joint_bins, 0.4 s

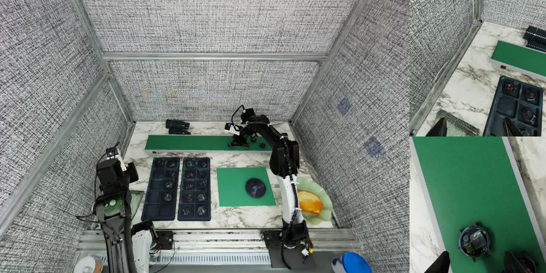R joints 13 140 126 -60 -25 -54, 509 -116 75, 16 46 -87, 94 -33 0, 52. L joints 20 37 51 -47 -2 -1, 220 393 267, 78 32 -54, 38 -93 0, 52. Camera -131 69 885, 64 -1 -77, -1 -100 1

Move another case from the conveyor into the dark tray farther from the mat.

128 129 126 131 127 128 142 128 128 128 128 128 128 144
